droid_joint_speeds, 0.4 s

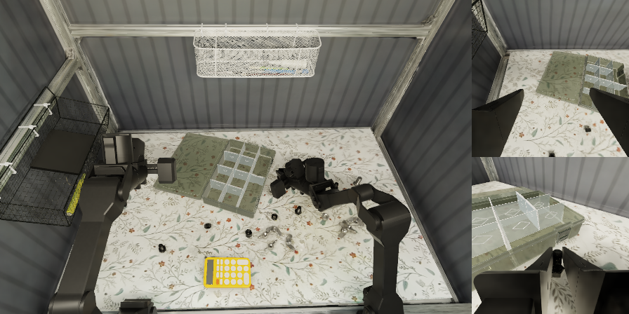R joints 16 121 57 38 -18 -9, 491 -110 55, 74 53 -42, 59 -81 1, 10. L joints -1 69 74 -45 0 0, 349 297 292, 76 -2 -65, -2 -100 1, 86. Camera -116 66 887, 63 -1 -77, -2 -100 0

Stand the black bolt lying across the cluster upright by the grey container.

[-0.06, 0.44, -0.07, 1.00, -0.15, 0.16, 0.97, 0.00, 0.00, 0.00, 0.00, 0.00, 0.00, 0.00]
